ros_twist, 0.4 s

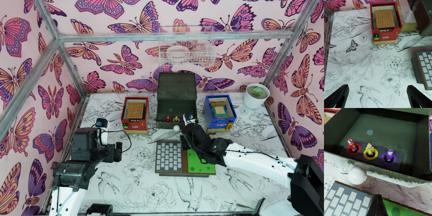R 324 -33 182, 76 21 -61, 26 -97 0, 0. L 233 282 255, 71 -9 -70, -13 -99 -1, 86. Camera -123 71 906, 64 0 -77, -1 -100 -1

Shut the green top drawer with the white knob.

right_twist: {linear: {x: 0.031, y: 0.003, z: 0.002}, angular: {x: 0.02, y: 0.00, z: 0.02}}
right_gripper: {position: 0.000}
left_twist: {linear: {x: 0.000, y: 0.000, z: 0.000}, angular: {x: 0.00, y: 0.00, z: 0.00}}
left_gripper: {position: 0.086}
